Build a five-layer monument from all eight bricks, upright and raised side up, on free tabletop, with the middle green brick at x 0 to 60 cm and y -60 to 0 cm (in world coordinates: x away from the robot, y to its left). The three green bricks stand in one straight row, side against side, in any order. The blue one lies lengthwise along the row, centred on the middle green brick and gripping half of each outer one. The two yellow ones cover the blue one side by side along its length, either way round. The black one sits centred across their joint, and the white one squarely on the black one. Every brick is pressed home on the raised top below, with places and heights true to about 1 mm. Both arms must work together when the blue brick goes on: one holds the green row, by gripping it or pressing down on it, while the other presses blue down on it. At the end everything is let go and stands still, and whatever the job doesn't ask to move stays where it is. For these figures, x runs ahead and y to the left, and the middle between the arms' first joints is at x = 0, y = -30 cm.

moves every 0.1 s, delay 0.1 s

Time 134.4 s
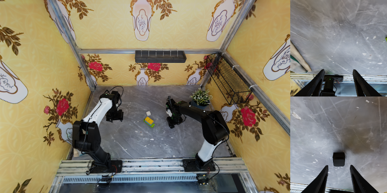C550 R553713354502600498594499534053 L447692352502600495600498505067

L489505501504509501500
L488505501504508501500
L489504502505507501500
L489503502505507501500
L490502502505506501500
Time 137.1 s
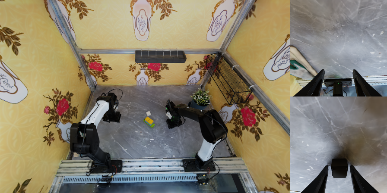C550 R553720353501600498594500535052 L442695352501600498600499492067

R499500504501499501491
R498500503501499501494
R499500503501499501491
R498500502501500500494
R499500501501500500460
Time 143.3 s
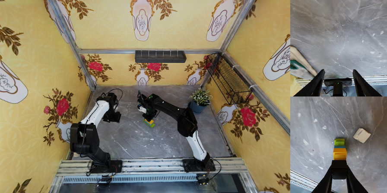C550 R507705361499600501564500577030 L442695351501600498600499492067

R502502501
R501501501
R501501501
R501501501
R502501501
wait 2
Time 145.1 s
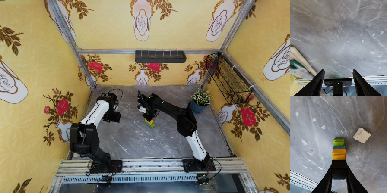C550 R507705362500600500564500577031 L442695351501600498600499492067

R495502504
R495502504
R495502504
R495502504
R496505503
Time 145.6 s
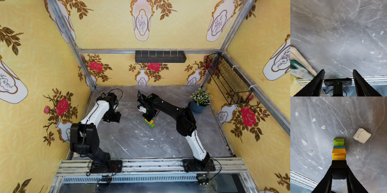C550 R507705362500600500564500577031 L442695351501600498600499492067

R498507501
R499510500500500500490
R499513499499500499490
R500513499
R500513499
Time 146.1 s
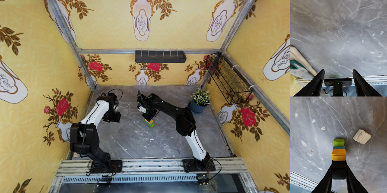C550 R506706362500600500564500577031 L442695351501600498600499492067

R501513499499500498490
R501513498
R501513498
R501513498498500497490
R501513498498500497490
R501513498498500497490
R501513498498500498490
R501513498
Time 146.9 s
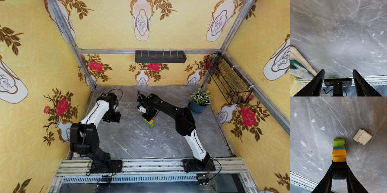C550 R506706363501600499564500577031 L442695351501600498600499492067

R501513498
R501513498
R501513498
R501513498
R501513498
R501513498
R501513498
R501513498
R501513498
R501513498
R501513498
R501513498
R501505499499500499490
R500498500500500500490
R500498500
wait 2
R500498500
R500498500500500500537
R500498500500500500537
R499493501501500500531
R497484502
R496474502
R498470500
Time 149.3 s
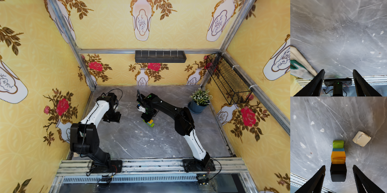C550 R505706364500600500564500577066 L442695351501600498600499492067

R502469496499500500500
R505468493
R507474497500504500493
R508479502501508502493
R509498512501515502489
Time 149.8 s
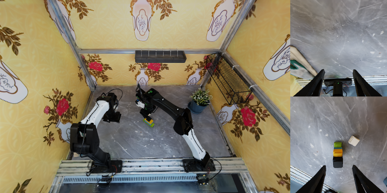C550 R503695367497600504565499576060 L442695351501600498600499492067

R508508522502521503492
R505509519502518503500
R502518522503519503492
R499524522504519503493
R498523521504518504500
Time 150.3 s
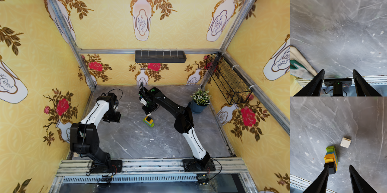C550 R506700375496600507579499561046 L442695351501600498600499492067

R499522521505517504500
R498517519505515504500
R498513517505513503500
R497511514505512503500
R498509510504510502500
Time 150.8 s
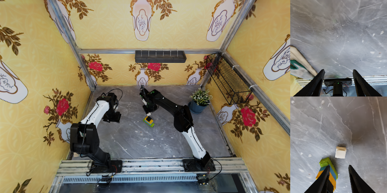C550 R506708382494599513588499547046 L442695351501600498600499492067

R500508507503508502500
R500506506503507502500
R501507505502506501500
R500506504502506501500
R499506504502506501500
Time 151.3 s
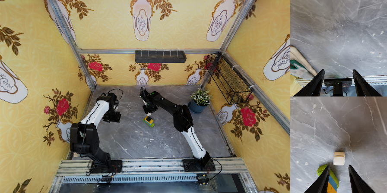C550 R506712384494599515591499541046 L442695351501600498600499492067

R500505502502505501500
R501504501501504500500
hold
hold
R500497500
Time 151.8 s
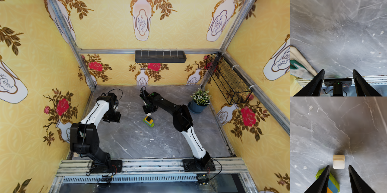C550 R506714385495599516592499539046 L442695351501600498600499492067

R500497500
R500497499
R500498499
R500498499
R500497499
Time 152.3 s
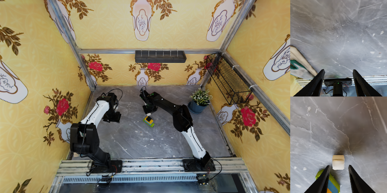C550 R506715385495599516593498537046 L442695351501600498600499492067

R499496499
R499496499
R499496499
R499495500
R499495500
R499500501501499501500
R497505501502499502500
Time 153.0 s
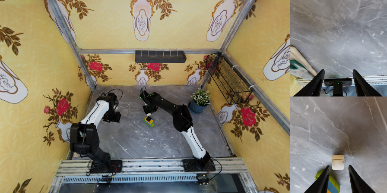C550 R506715385496599516593498536046 L442695351501600498600499492067

R497508502
R496507503502499503500
R495503505503500503500
R495503504502499503500
R496500503
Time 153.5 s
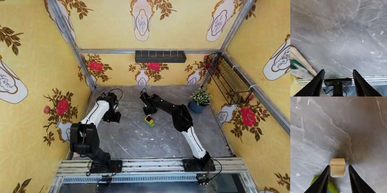C550 R507720384495598517593498536046 L442695351501600498600499492067

R496498503
R497498501
R497498500
R498498500500499501495
R497498500500499501495
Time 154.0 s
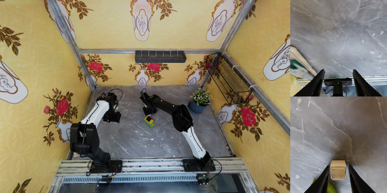C550 R506720385494598518593499536045 L442695351501600498600499492067

R498498500500499501493
R498498500500500501495
R498498500500500501460
R498498500501500501462
R499490500501501501470
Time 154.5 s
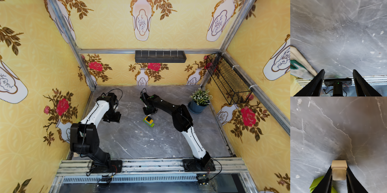C550 R506720385494598518593499536030 L442695351501600498600499492067

R500481499500501500470
R502472495500509500470
R503464491500517500490
R506463486500523501490
R506464481499526500490
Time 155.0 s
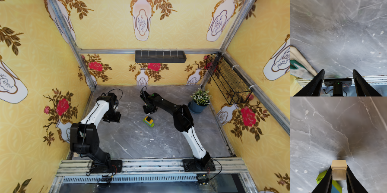C550 R506714385494598519596500529030 L442695351501600498600499492067

R507468479499527499490
R508472479499529498490
R510475479499529498490
R511476479499530498490
R511476479499530498490
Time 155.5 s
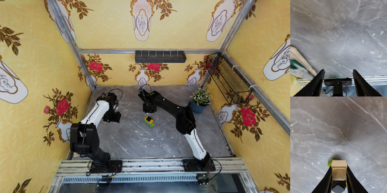C550 R506703378498598519600502498030 L442695351501600498600499492067

R510477480500530498490
R510480479500530498490
R511483479500530498490
R510487479500530498490
R509490481501530498490
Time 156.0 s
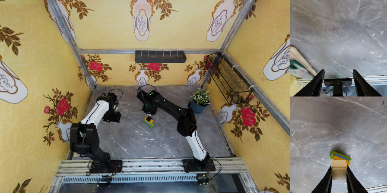C550 R507696371504598518594503466031 L442695351501600498600499492067

R507496484501527497490
R507501487501523497490
R507504490501518497490
R507506493501515496490
R506507494500510496490
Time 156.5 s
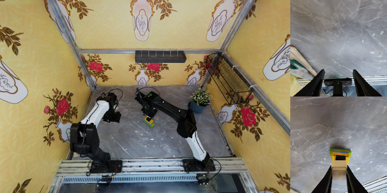C550 R507695366508598516580504440031 L442695351501600498600499492067

R503508495501506496490
R502510494500504495490
R503510495500502495490
R504508497500502495490
R505508498500501495490
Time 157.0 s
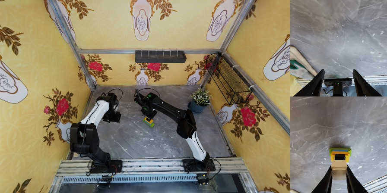C550 R506696365508598516577504437031 L442695351501600498600499492067

R506508499500501495490
R506508499500501495490
R506508499500501495490
R505508498500501495490
R504507498500501496490
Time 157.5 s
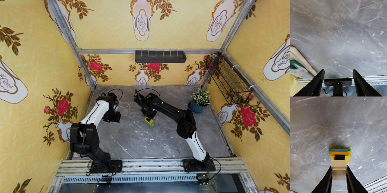C550 R507696365509598517577504436031 L442695351501600498600499492067

R503506498499500497490
R503506498
R502505499
R502505499
R502504499
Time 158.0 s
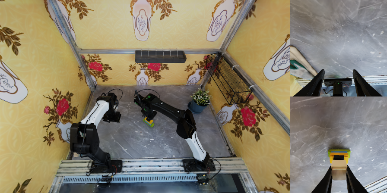C550 R507697365511598517577503436031 L442695351501600498600499492067

R501502500
hold
hold
hold
hold
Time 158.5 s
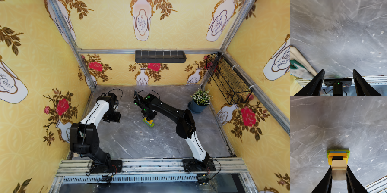C550 R508698364513598516577501436031 L442695351501600498600499492067

R499498501
R499498501
R499498500
R499498500
R499498500
R498499500
R498501499
R497501499
R496502499501500501490
R495502499
R494502499
R494503499502500502490
R494503499
R494503499
R495501500
R496500500
R496500500
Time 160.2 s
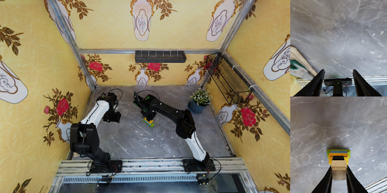C550 R507699364512598517577501437031 L442695351501600498600499492067

R497500499
R498501499
R499501499
R500499500
R500500500
R500501501
hold
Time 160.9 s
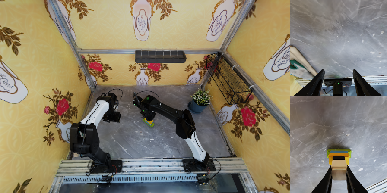C550 R506700364512598517577502436031 L442695351501600498600499492067

hold
hold
hold
R500504501
R499506502
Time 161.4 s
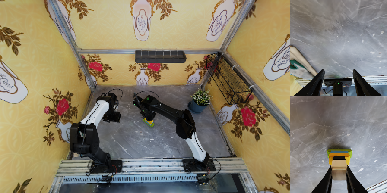C550 R506700364511598518577503436031 L442695351501600498600499492067

R498506502
R499509502499500499490
R499511502
R499511502
R499513502498500498490
R499515501498500497490
R499515501498500497490
R499515502498500497490
R498513502498500497490
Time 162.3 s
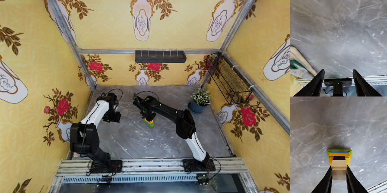C550 R506701364511598518577503436031 L442695351501600498600499492067

R498513502498500497490
R498513502498500498490
R499513502
R499512501
R500512501
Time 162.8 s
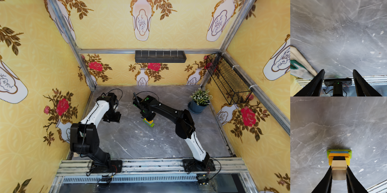C550 R506701364512598517577502436031 L442695351501600498600499492067

R500512501
R500512501
R500512501
R500512501
R500512501
R500512501
R500512501
R500512501
R500512501
R500512501
R500512501
R500504500499500499490
R500497500500500500490
R500497500
R499497501
R499497501
R499497501
R499496501501500501537
R499496501501500501537
R498492502501500501531
R498487501
R498479502
R500473500
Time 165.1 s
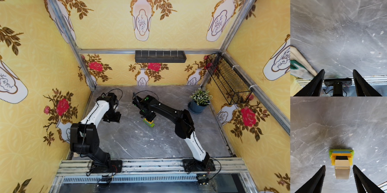C550 R504699365510598519577504436066 L442695351501600498600499492067

R503468498500500500500
R506467496501500500500
R513468490
R518467485
R527471477
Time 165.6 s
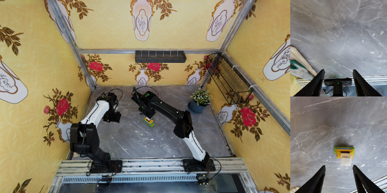C550 R503691366508598520577507436066 L442695351501600498600499492067

R534470470
R534470469
R527472475504500504500
R519480481504500505500
R518488483503500504500
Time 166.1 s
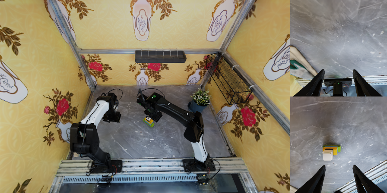C550 R514686356512598518577502436066 L442695351501600498600499492067

R514489486503500503500
R509487491503500504500
R507486492504500504500
R509487492503500504500
R510487490503500503500
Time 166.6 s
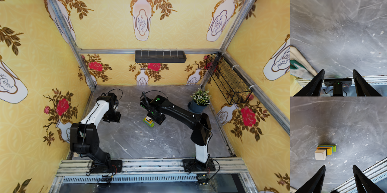C550 R519686352511598518577503436066 L442695351501600498600499492067

R510486491503500503500
R509487491503500503500
R510488491503500503500
R508488492503500503500
R506487495503500503500
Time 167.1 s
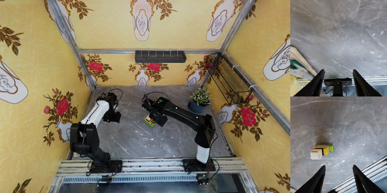C550 R522686349511598518577503436066 L442695351501600498600499492067

R504487496503500503500
R504488497502500502500
R504488497
R504488497
R504489497
R504493497
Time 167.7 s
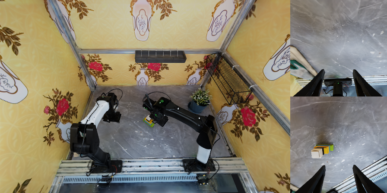C550 R522684348509598520577506436066 L442695351501600498600499492067

R504498497
R503502498
R502503498
R501502499
hold
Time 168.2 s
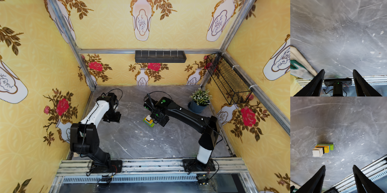C550 R523682348508597521577507436066 L442695351501600498600499492067

hold
hold
hold
hold
hold
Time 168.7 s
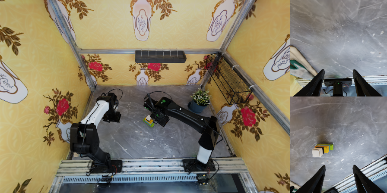C550 R523682348509598520577507436066 L442695351501600498600499492067

hold
hold
hold
hold
hold
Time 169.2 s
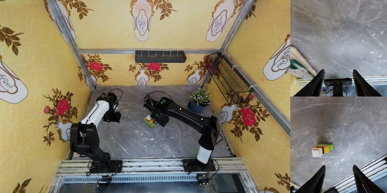C550 R523682348509598520577507436066 L442695351501600498600499492067

hold
hold
hold
hold
hold
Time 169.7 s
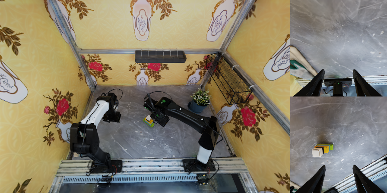C550 R523682348509598520577507436066 L442695351501600498600499492067

done
